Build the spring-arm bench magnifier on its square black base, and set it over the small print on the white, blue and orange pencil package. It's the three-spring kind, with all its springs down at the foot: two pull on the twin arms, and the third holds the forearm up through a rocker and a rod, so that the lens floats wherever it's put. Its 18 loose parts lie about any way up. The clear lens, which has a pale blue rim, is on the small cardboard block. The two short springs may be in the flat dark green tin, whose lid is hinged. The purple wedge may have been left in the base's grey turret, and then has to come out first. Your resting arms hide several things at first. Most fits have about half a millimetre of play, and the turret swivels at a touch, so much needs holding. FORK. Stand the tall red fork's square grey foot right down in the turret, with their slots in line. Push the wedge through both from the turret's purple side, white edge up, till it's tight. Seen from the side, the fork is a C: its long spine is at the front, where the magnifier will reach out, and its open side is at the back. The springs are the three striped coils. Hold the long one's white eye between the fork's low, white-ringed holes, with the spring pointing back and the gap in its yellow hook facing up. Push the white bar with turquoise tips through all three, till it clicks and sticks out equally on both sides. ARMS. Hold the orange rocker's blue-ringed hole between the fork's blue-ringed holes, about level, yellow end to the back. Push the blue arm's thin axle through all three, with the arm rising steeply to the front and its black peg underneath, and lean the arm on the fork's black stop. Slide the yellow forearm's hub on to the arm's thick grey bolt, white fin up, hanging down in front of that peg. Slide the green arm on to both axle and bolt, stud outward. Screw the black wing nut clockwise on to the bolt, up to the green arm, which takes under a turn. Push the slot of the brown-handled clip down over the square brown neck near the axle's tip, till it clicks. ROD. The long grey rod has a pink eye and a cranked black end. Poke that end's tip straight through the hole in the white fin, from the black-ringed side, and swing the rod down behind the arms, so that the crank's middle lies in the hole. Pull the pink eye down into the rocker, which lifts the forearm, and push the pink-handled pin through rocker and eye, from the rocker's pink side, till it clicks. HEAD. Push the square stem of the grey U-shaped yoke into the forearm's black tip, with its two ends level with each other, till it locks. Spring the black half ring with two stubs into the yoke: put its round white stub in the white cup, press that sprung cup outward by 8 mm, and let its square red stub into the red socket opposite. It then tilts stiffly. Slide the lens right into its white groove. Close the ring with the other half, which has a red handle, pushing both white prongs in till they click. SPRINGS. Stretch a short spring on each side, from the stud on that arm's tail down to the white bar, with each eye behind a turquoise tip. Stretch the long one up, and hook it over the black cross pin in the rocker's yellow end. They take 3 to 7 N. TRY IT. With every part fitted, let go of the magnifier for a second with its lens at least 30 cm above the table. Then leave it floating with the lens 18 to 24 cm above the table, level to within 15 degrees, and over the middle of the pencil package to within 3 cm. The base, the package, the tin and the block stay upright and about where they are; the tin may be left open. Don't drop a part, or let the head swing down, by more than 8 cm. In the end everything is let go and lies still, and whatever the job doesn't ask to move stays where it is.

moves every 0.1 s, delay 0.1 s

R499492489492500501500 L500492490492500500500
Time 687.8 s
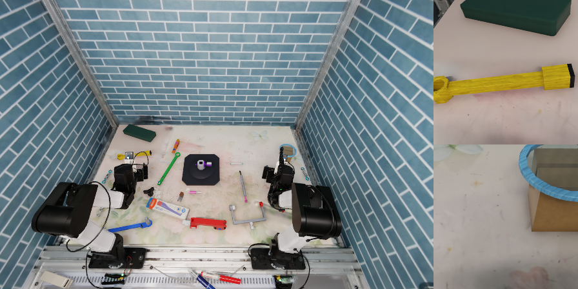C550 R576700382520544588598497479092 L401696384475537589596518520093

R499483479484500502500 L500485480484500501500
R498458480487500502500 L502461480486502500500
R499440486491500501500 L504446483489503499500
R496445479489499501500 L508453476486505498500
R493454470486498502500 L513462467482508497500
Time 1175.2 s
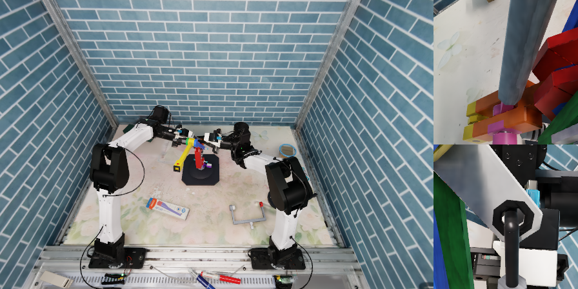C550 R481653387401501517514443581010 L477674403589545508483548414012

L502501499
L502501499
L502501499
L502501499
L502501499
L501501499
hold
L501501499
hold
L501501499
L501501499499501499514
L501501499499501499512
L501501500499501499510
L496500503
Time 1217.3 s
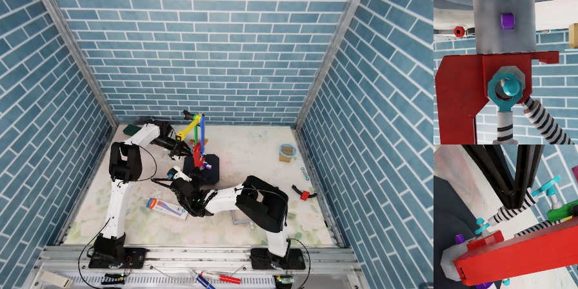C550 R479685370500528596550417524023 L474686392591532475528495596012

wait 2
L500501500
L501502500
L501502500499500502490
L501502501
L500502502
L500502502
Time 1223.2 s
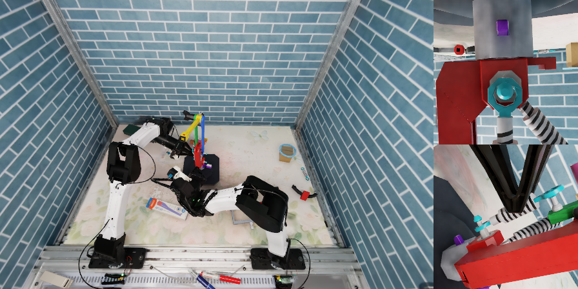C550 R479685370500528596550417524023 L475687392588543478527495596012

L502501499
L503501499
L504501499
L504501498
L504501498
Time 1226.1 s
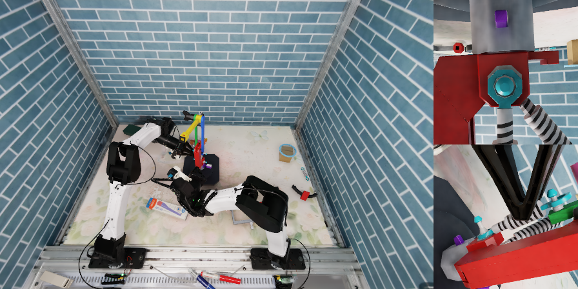C550 R479685370500528596550417524023 L477686391588543478527494596012

L496507502500499505490
L496507502500499504490
L496507502500499504490
L497507502500499504490
L497507501500500503490
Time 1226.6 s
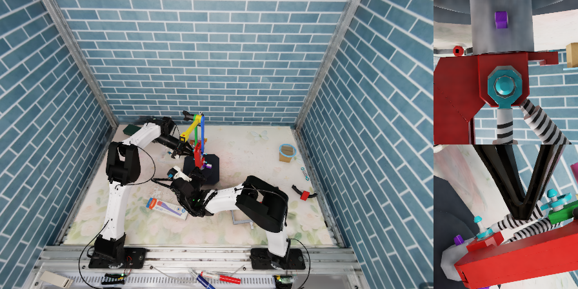C550 R479685370500528596550417524023 L477686392587544478527494596012

L497506501
L497506502
L497505501
L498504501
L498504501
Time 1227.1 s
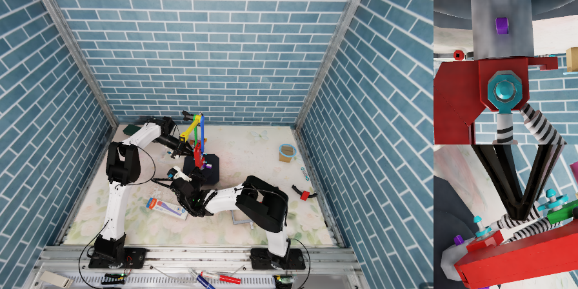C550 R479685370500528596550417524023 L476687392586546479527494596012

L499503501
L499503500
L500503500
L500503500
L501503500
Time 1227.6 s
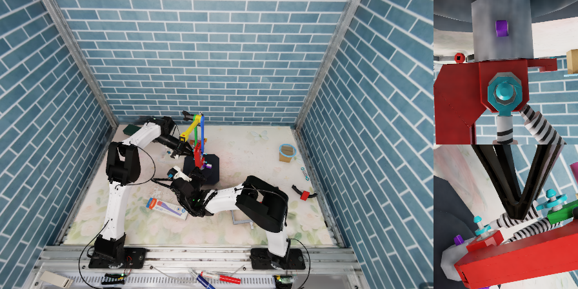C550 R479685370500528596550417524023 L476687392586547479527494596012

L501503500
L501503500
L501503500
L501503500
L501502500
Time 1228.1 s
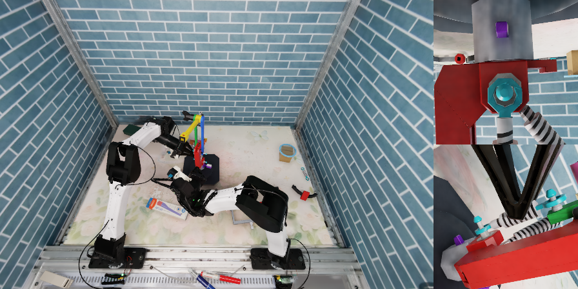C550 R479685370500528596550417524023 L476687392585547479528494596012

hold
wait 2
L501498499
L501498499
R502504492498502499509 L501498499499500499514
R505509484496504498509 L501498499499500499512
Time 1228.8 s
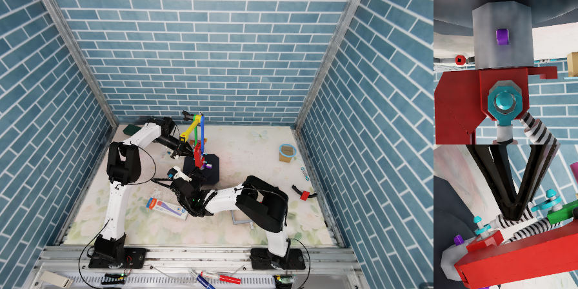C550 R479685370500528596550417524025 L476688392585547478528494596012

R507509475494505498505 L493495501499499499510
R508505469494505498500 L483496506501499503500
R509496464496506499500 L476496508502499504500
R512488460498507500500 L471496509503499505500
R514481458500506500500 L470502506501500505500
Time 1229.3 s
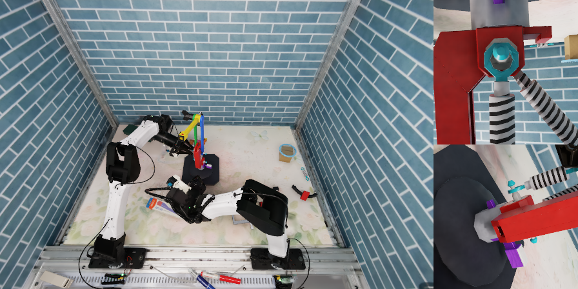C550 R480690359503536593548418531031 L474681393588542479526493596023

R518478458501506499500 L472505503499501506500
R518481472502506498500 L480509500499502506500
R519481480503505498500 L485514498504504507527
R519481484504505497500 L487518497510506508527
R518479482505504497500 L487521500516508509515
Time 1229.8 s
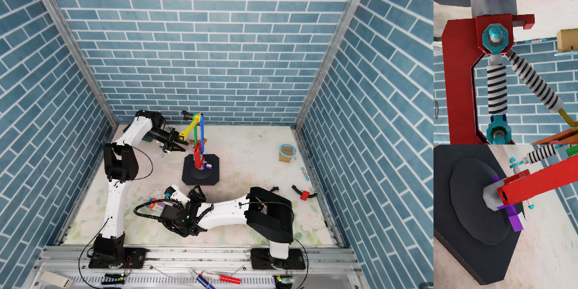C550 R482686346505539592550419531031 L467678395589542480526491596042

R514476479506502498500 L485523502519509510500
R517470475507501498500 L482523503523510512500
R521464472509501498500 L479523504525510512500
R519466479508501498500 L480520503521508512500
R518468480506500497500 L479515504524509513500
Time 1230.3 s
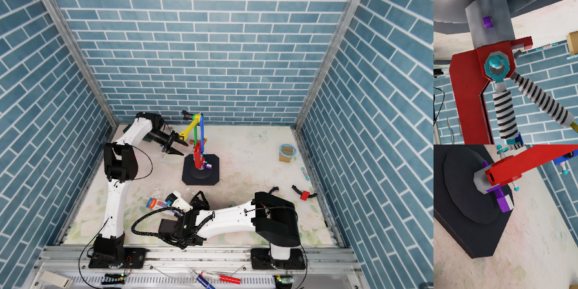C550 R485680336505536593550418529031 L465683395586546479534476591049

R518470480503498495500 L479510505528510515500
R522479498498503493500 L480510504530511516500
R524489517494508492500 L480511504529511517500
R523497525493510492500 L482511506525509516500
R526505530490512491500 L484512507524509517500
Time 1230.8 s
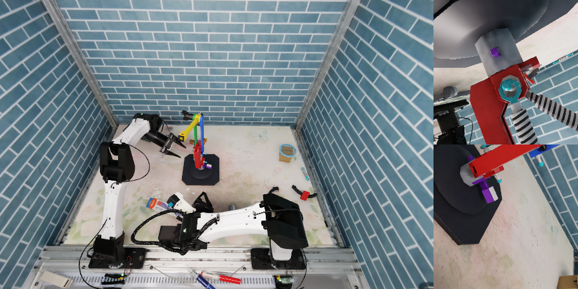C550 R489674334508538592551419529031 L461686394581555483545459580049

R525508527488510491500 L485513507524509518500
R522508524488508491500 L486511506522508518500
R525510526487509492500 L485509507523509518500
R525511526486509493500 L487508508524510518500
R522510524486508495500 L488508507523509518500
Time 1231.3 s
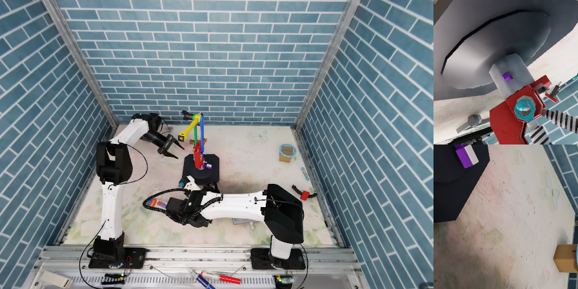C550 R499677346525549584551420531031 L459689395574565487555451568049

R524511524485508496500 L488507507523509518500
R525512524484508496500 L488506508523508519500
R525512522485507496500 L488504510523508518500
R527513522485507497500 L489502509523507518500
R528515521484507498500 L490500509523507518500
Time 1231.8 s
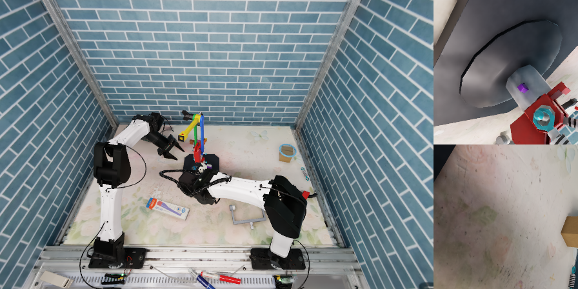C550 R511681357538561570556425535031 L458691393566574491566447554049

R527515520483506499500 L490499508522506518500
R529515521483506501500 L492496508523506518500
R529516520483506502500 L493495508523505517500
R530517519483505502500 L493494508522505517500
R531516519484505503500 L493492510522504516500
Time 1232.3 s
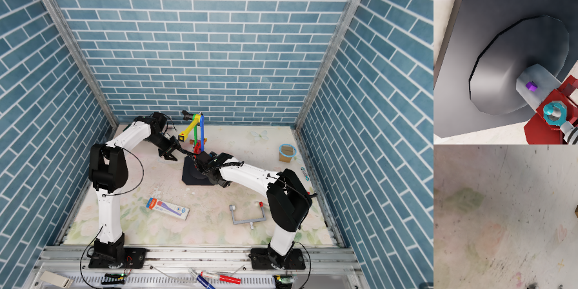C550 R524685367543573553564434538031 L459690391558581497575447540049

R531515518485504505500 L492492511522503516500
R532514517485504506500 L491493510522503516500
R521512511488502505500 L490494512520502514500
R522511510489501505500 L491492513520502514500
R525512510489501506500 L491492513520501513500
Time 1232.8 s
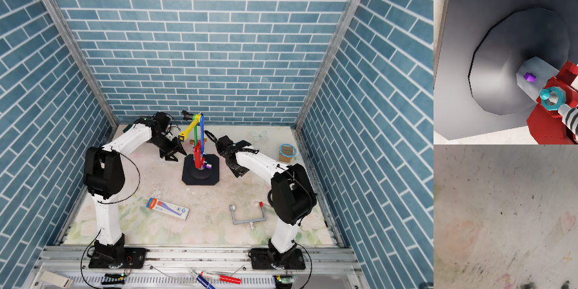C550 R539689375543582538574444538031 L461688388552585504581449529049

R532512513488503508500 L491491511521502514500
R526510511490502507500 L491491512519501513500
R525509510492501507500 L491489514520501512500
R526509508492500508500 L490490515521500512500
R530509509492501510500 L490490513521500513500
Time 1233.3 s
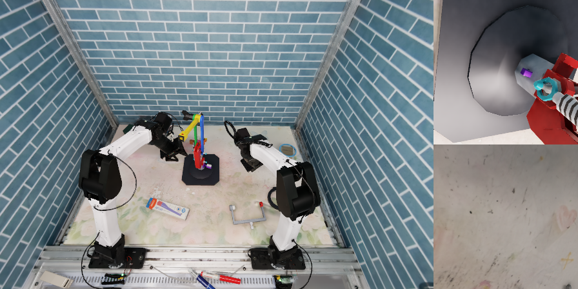C550 R552691379536589528582455536031 L462686386547588511585452520049

R527508508493502508500 L491489514520500512500
R521507506494500508500 L491488516520500511500
R515507504495498507500 L490489517518499510500
R513506503496498507500 L489491516517498510500
R513505503496499506500 L490490517517498510500
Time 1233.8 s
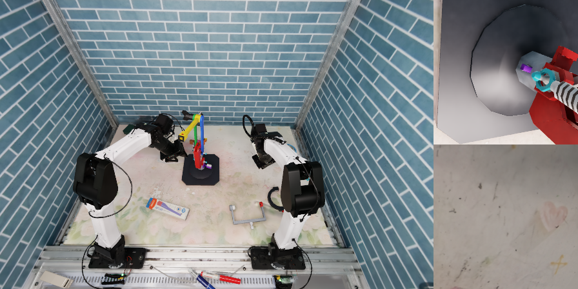C550 R564692382530593523587464533031 L462685385544588516588454514049

R511505503497499505500 L490491516517498509500
R507505503497498504500 L491490517516498509500
R505505502497498504500 L490490517516498508500
R505505502496498503500 L491490517515498508500
R506505502497499503500 L490490516515498508500
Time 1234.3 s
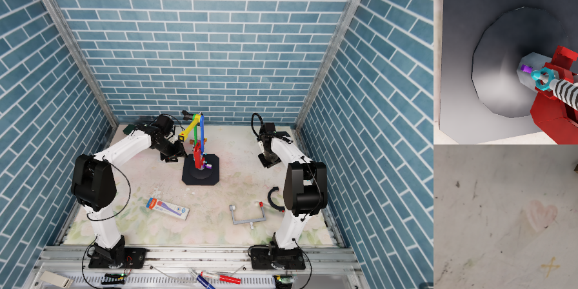C550 R569693383526594522589468531031 L462685384542589519589455512049

R506505502497499503500 L491489516515498508500
R504505500497499503500 L491490516515498508500
R501504500497498503500 L491490517515498508500
R499504500497498502500 L490491517514498508500
R498504501497498502500 L490491518514497507500
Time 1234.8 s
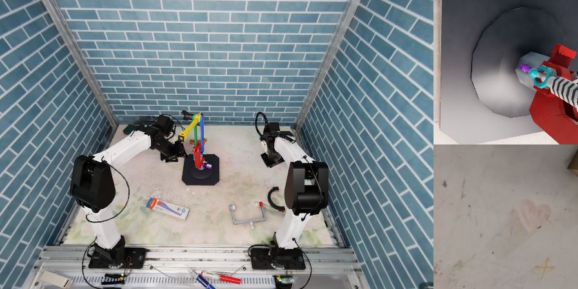C550 R571693383524594522590470530031 L462684384541589521589456510049

R498504501497498501500 L491491517512497506500
R498504500497498501500 L492494515510497506500
R499504498497499501500 L493498511507498505500
R499502497497499501500 L494501507504498504500
R500501497 L496501503502499502500
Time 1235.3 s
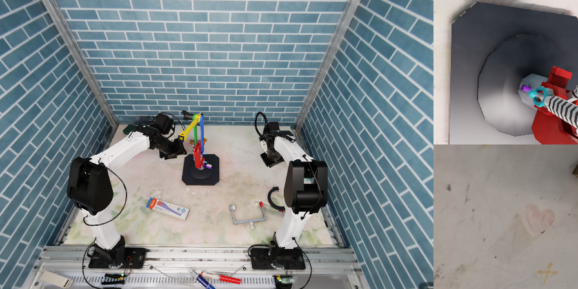C550 R571694384523595521590471532031 L461682388537588531591459506049

R500500498 L498500501
R500501498
hold
hold
hold
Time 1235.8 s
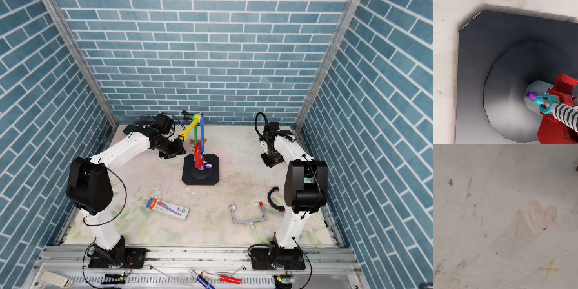C550 R571694383523595520590472533031 L460682388535588532592461506049

R515500501501502503500 L501498498501500501500
R530500502502504505500 L501496496504501502500
R542500503502505507500 L501494496506501503500
R533500505503503506500 L502494497506501503500
R528499506504501507500 L501493500507501503500
R528499505505500507500 L501494501508501504500
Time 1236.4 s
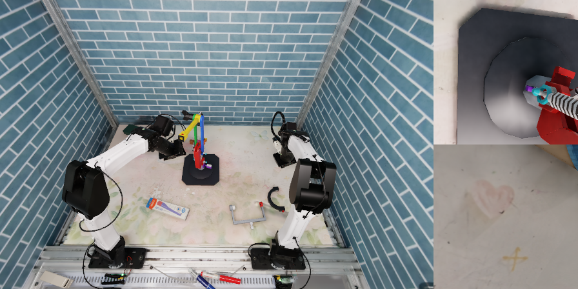C550 R585694382519597518594477525031 L460680386534587536593462503049

R534498505506501508500 L500495499509501504500
R530498505506501506500 L501494501508501503500
R527497503506501505500 L500493502508501503500
R525497502506500505500 L500492503509501504500
R527497501506501505500 L500492501510501504500
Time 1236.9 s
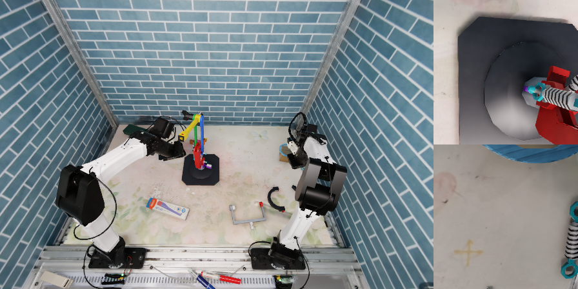C550 R598694380512597520597484519031 L460678385532585542594466498049

R533497500507502505500 L501491500510501505500
R537497497507504504500 L500488499512501505500
R537497495507505503500 L500487497514500505500
R529496497506503502500 L499489497513500505500
R516497502505501501500 L499487497514500505500
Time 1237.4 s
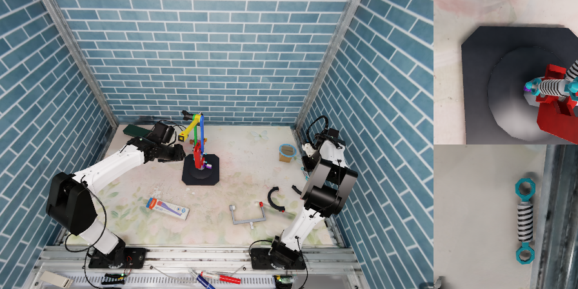C550 R613694376509597524599488510031 L460675381529581551595471492049

R504497506504499501500 L499485498515500505500
R498498508503498501500 L498486497515500505500
R497498508503498500500 L498484497516499504500
R497498507503498500500 L497483499517498504500
R497498506503498500500 L496483499517498504500
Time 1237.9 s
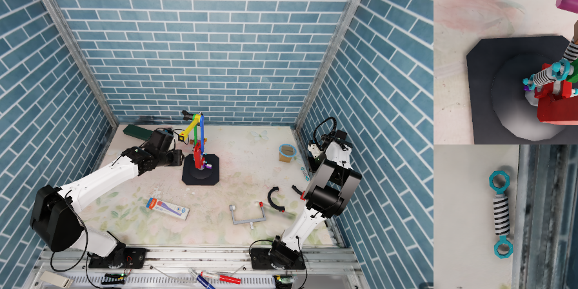C550 R617693375509596526599488508031 L460671377526573563597478486049

R497499505 L494480500518497504500
R497499504 L493478501520496504500
R498500502 L490474497523494504500
L488471492526493504500
L483470487528491503500
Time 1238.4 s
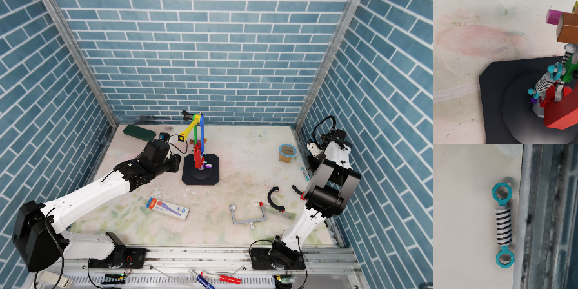C550 R616693377509595528599488509031 L457666372522559577598487483049

R499501498 L480468485529490502500
R499501497 L483471489526491499500
R499501497 L488473493522492496500
R499500498 L493475495519494494500
R500499499 L495478494517495494500
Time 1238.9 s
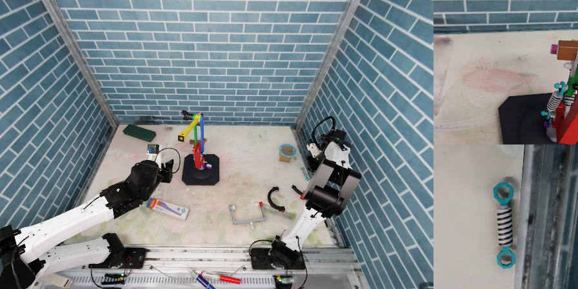C550 R616694377509596528599488509031 L452658363517534592598492484049

L509490502513499496500
L523501511509502498500
L526507515506502500500
L531512518504503500500
L532512520504504500500
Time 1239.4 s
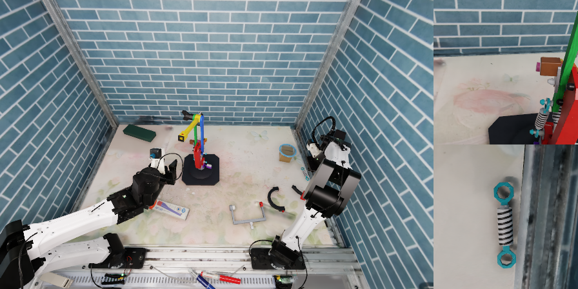C550 R616694377509596528599488509031 L457659364519524595598493482049

L530506520505503498500
L532511519504504499500
L533513518504505499500
L529510516504504498500
L528510515503504498500
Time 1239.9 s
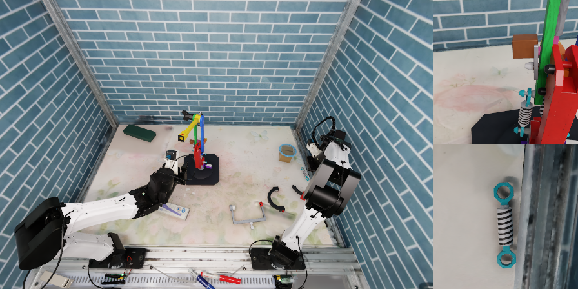C550 R616694377509596528599488509031 L466669369521526594598498479049

L526506514504504497500
L523502512504504497500
L522502511503503497500
L521499510504503497500
L520499510503503497500
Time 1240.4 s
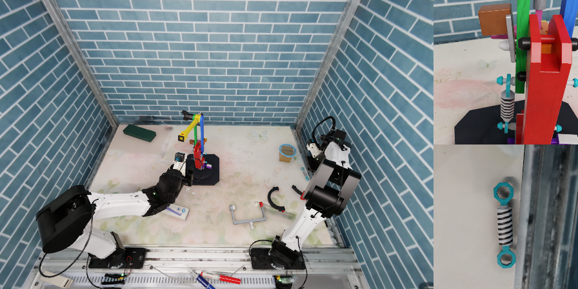C550 R616693377509596528599488509031 L471676372524526594597500476049

L517502509503503498500
L515501508502502498500
L514501507502502498500
L513502507
L513502507501502498500
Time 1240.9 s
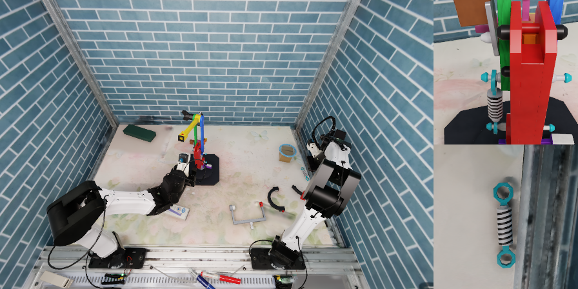C550 R616693377509596528599488509031 L474679374525526593597501474049

L513503507
L512501506
L511498506
L510496505
L510496505
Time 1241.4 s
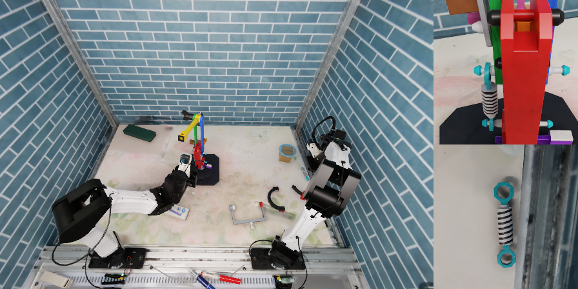C550 R616693377509596528599488509031 L475681374525527593596502473049

L510496505
L510496505
L508497504
L505498502
L502499501
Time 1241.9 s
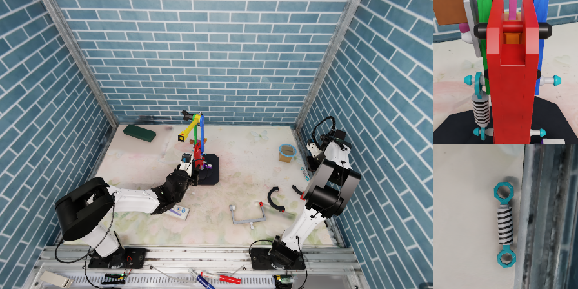C550 R616693377509596528599488509031 L477680375527525593596500473049

hold
hold
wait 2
R502503507507498500500 L502504503500501501491
R504506515514497499500 L503506506500501500491
R505507524520495499500 L504508509500502500494
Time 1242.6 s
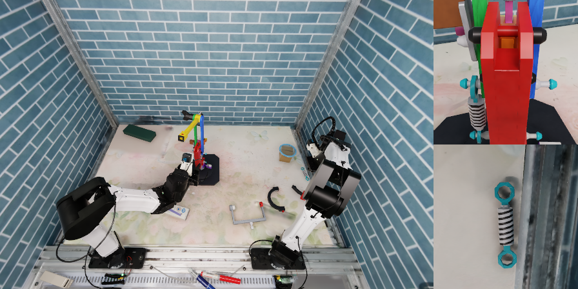C550 R615695377508595530599489510031 L478681376528525593596500471041

R509504532525494498500 L503507510501502500500
R509511525523496499500 L503505512
R506518514519497501500 L501504515501501500500
R503521506514498502500 L500503515
R504518511511498501500 L499502516
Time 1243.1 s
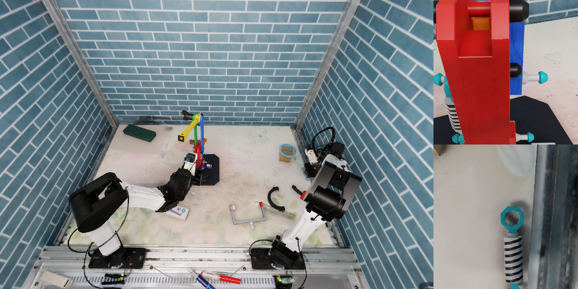C550 R615704378505589545599490510031 L481685378530526592595500469041

R505514517510498499500 L498503516500499500500
R506511519508497499500 L498502513
R504516517505498500500 L497501509
R502520514502498502500 L496501505
R501519512 L495501503
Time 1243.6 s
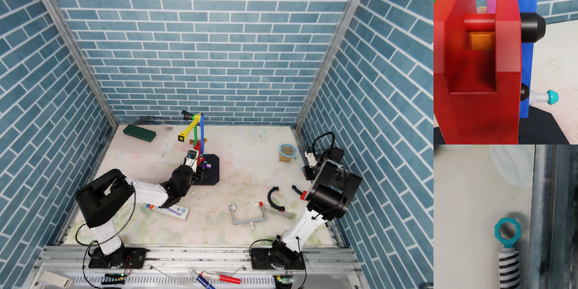C550 R617708381505586551599488510031 L481685383530525592595499469041

R502517512 L495501503
R502514512 L494501503
R501513512 L495501503
R500514512 L495501503
R499513511501499502500 L497501502
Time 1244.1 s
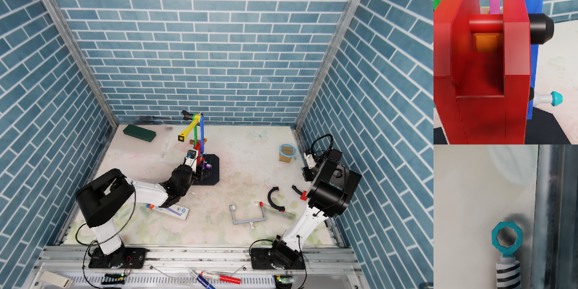C550 R617712382505586551599489510031 L481685383530525592595499469041

R499512510 L498501501
R498510509
R499506509
R500505509
R500505509
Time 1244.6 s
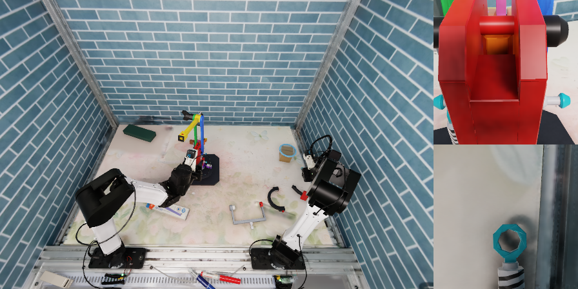C550 R617714382504587550599489510031 L480685384530525592595500470041

R500503509
R500500508
R501498505
R501499502
hold
